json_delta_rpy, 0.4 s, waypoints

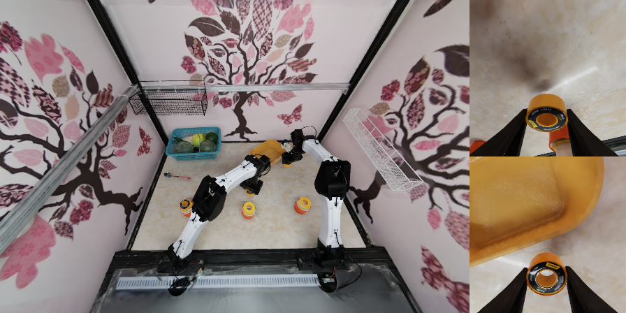R 513 -275 60, 23 7 -97, 31 -95 0, 55. L 315 -21 59, 0 0 -100, -52 -86 0, 55. Camera -57 63 797, 64 0 -77, -1 -100 -1

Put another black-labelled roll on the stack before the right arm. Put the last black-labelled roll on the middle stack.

{"right": {"position": {"x": -121.7, "y": -6.4, "z": 80.6}, "rotation": {"roll": 0.5, "pitch": 0.1, "yaw": -7.1}, "grip": 0.50}, "left": {"position": {"x": -86.2, "y": 15.6, "z": 77.8}, "rotation": {"roll": 0.3, "pitch": 0.4, "yaw": -7.8}, "grip": 0.50}}
